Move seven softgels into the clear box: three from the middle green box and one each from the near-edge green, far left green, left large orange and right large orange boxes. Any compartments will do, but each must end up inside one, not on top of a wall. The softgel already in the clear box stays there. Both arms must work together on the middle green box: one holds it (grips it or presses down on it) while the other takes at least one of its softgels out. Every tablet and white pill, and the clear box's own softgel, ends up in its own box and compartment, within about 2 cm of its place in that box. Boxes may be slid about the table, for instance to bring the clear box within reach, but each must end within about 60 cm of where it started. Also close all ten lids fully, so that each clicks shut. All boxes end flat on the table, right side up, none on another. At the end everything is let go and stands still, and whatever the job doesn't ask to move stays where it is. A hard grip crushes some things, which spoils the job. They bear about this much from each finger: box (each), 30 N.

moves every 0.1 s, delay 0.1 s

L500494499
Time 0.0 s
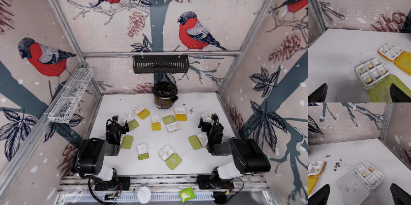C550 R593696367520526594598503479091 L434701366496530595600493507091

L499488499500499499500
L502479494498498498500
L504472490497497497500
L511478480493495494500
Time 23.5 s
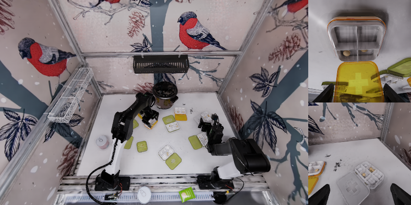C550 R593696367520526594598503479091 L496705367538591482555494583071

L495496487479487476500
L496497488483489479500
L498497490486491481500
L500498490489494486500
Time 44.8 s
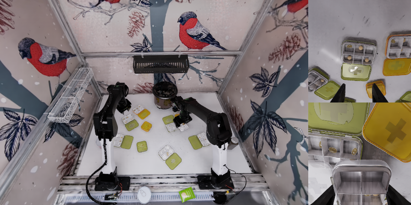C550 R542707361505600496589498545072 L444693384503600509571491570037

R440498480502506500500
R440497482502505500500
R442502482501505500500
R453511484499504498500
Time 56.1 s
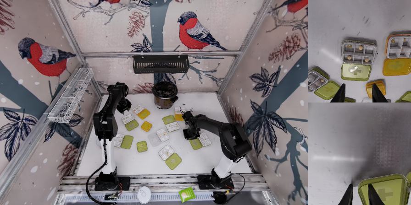C550 R559718341504600495600496507021 L444693384503600509571491570037

R500500500500500501485
R499500500500500501494
hold
hold
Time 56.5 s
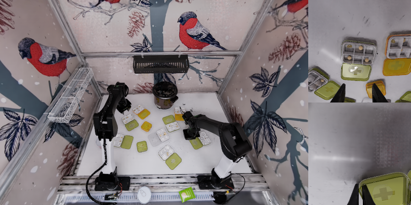C550 R559718341504600495600496508004 L444693384503600509571491570037

hold
R498494501503500501500
R498488503505501502500
R496482504507500503500
R495477506509500505500
R494479503506499507500
R494485500502498508500
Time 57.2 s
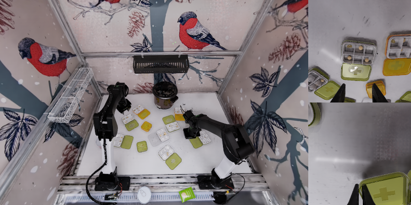C550 R558714342500600500600500508004 L444693384503600509571491570037

R493487496496497512500
R493485494493496516500
R494479495491496522500
R493476495490495526500
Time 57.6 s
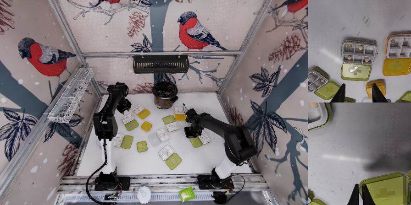C550 R558711342488599495599513508004 L444693384503600509571491570037

R495476495490495528500
R494478494490494529500
R495482494490494530500
R495483494491495531500
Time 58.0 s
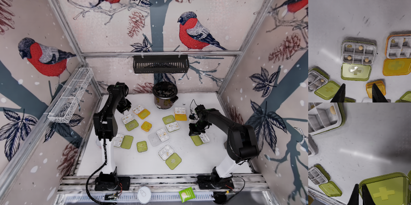C550 R561704343463592486592538507004 L444693384503600509571491570037

R497483495492495531500
R498482496493495531500
R500483497493496529500
R501485496492497528500
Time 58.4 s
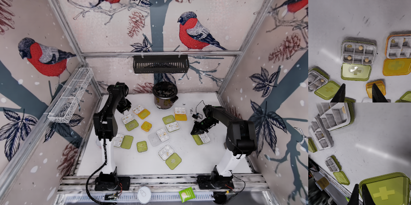C550 R565702345440578479579561504004 L444693384503600509571491570037

R500487494491498524500
R499489492491499520500
R497492491492500514500
R496495491492501510500
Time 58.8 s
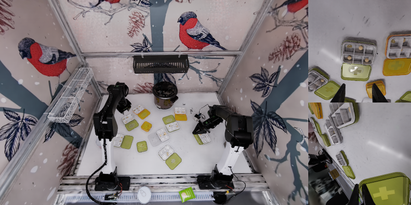C550 R568702345428565474567574499004 L444693384503600509571491570037

R496497493494501507500
R496499495495501505500
R496498496496501504500
R496498496496501503500
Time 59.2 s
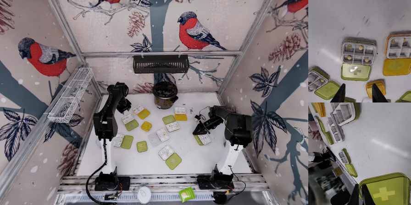C550 R568702345426562472565576497004 L444693384503600509571491570037

R496498496497501503500
R496497496497501503500
R496498496497501503500
R496498496497501503500
R497498496497501503500
R497498496497500502500
R498498496497500502500
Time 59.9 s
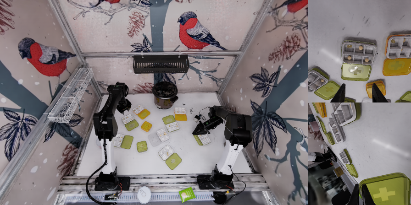C550 R567702345425560472564577496004 L444693384503600509571491570037

R499499496
R499499497
R500499498
hold
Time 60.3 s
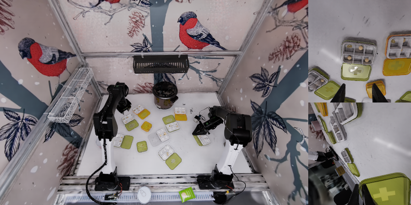C550 R567702344424559471562578494004 L444693384503600509571491570037

hold
R500500500500500500510
R500500500500500500510
R500500500500500499506
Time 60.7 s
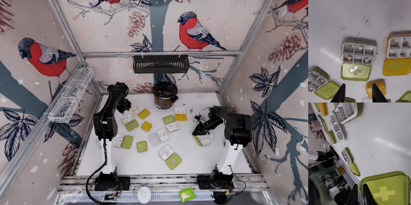C550 R567702344424558471562578494013 L444693384503600509571491570037

hold
hold
hold
R503498501501501499529
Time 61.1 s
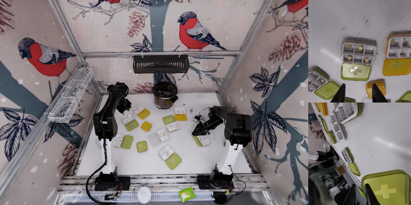C550 R567702344424558471562578494013 L444693384503600509571491570037

R505496502502502499529
R511489503504504498516
R516483505505506498500
R517481503506506495500
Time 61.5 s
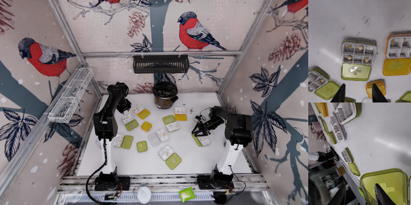C550 R569701344423559474562578493042 L444693384503600509571491570037

R514482501506505492500
R509489497506502485500
R508497494506500479500
R508502495511498471500
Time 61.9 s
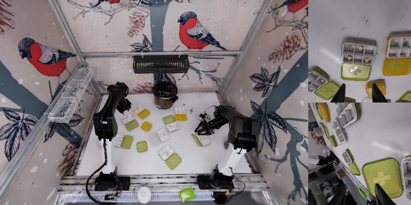C550 R572696343428566480568573492042 L444693384503600509571491570037

R508504498515496465500
R509504501519496461500
R511503506522496458500
R512502509523497458500
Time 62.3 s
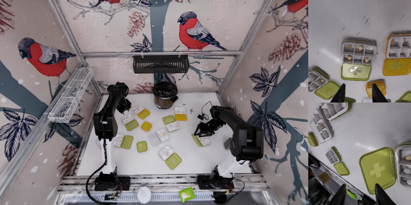C550 R569696337454587484588548507042 L444693384503600509571491570037

R513500512524497458500
R513497514524498458500
R513494515524498459500
R511492515524499460500
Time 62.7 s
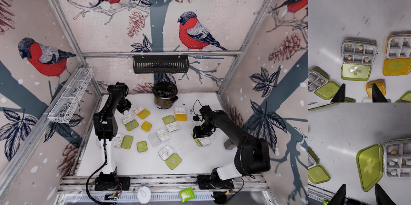C550 R567697334491600497597510524042 L444693384503600509571491570037

R509490515525499461500
R505489513524499463500
R503488513523498465500
R502490512520498471500
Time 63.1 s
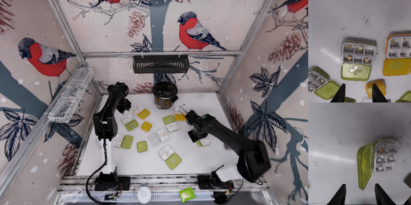C550 R564697332525596513590472533042 L444693384503600509571491570037

R501494508515499474500
R501495507511499482500
R500494506508499487500
R501492510509500493500
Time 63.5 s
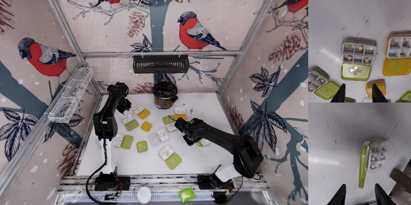C550 R563699330543589518581454537042 L444693384503600509571491570037

R501491511509501496500
R500491513509501498500
R499491513509501498500
R499491513508501498500
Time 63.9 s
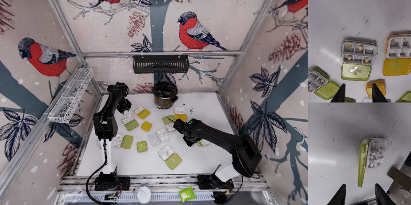C550 R563699329545588518580452536042 L444693384503600509571491570037

R499491512508500498500
R498492511507500499500
R498495508505500500500
R498497506504500500500
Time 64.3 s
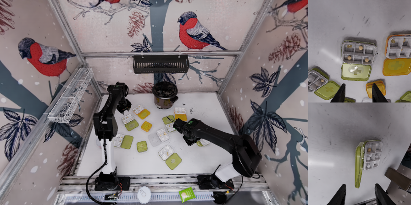C550 R563698331547586522579448534042 L444693384503600509571491570037

R498498505
R498499503
R498500502
hold
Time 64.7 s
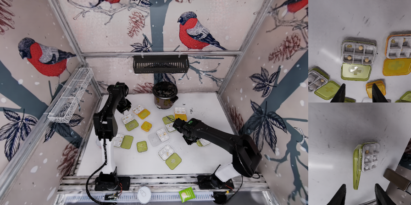C550 R563697332547585525579447533042 L444693384503600509571491570037

hold
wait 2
R500502498499496500500
R500504497499493500500
R502507496498492500500
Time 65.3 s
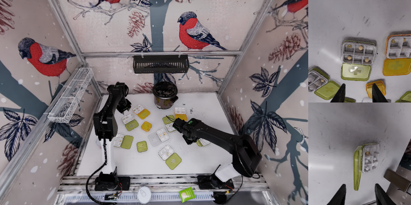C550 R562698333546585526579448533042 L444693384503600509571491570037

R505509494497493499500
R507511497496496498500
R508514499495500497500
R511517500493502495500
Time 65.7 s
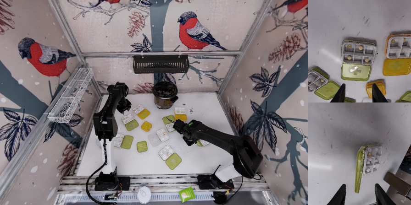C550 R563699332545585527577448537042 L444693384503600509571491570037

R514522500491504494500
R514522500491504493500
R513520501491504494500
R511514501493503495500
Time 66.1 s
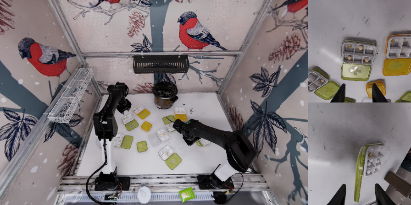C550 R566706333552584518575446538042 L444693384503600509571491570037

R510509501495503497500
R509501502498503500500
R510495502501504501500
R512492502502504502500
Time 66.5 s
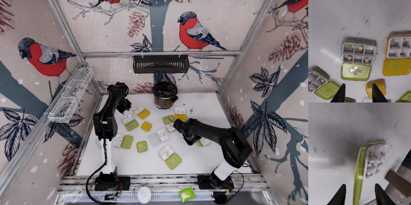C550 R568708334554583514575445536042 L444693384503600509571491570037

R512489502503504503500
R512487502504504503500
R513487501504504503500
R514489500503505503500
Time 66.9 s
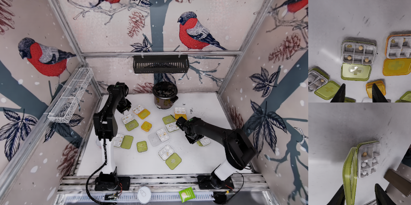C550 R571705336552584515579446530042 L444693384503600509571491570037

R516489501503505503500
R518490501503506502500
R519491501502507502500
R519493501502507501500
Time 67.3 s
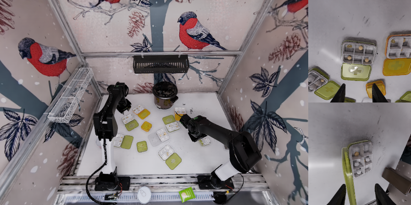C550 R575702337551585515582447521042 L444693384503600509571491570037

R520494502501508501500
R517495502500506501500
R514496502500505501500
R508496501
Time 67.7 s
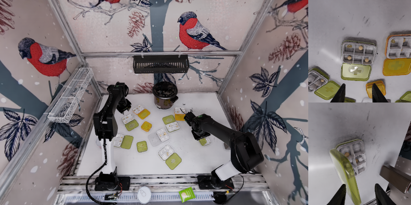C550 R581701339551585511584447514042 L444693384503600509571491570037

R504497499
R502497499
R502497499
R502498499
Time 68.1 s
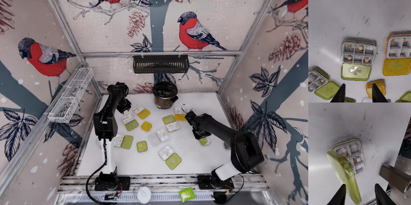C550 R581701339551585511584448513042 L444693384503600509571491570037

R502498498
R502498498
R502498498
R501498498
R500499498
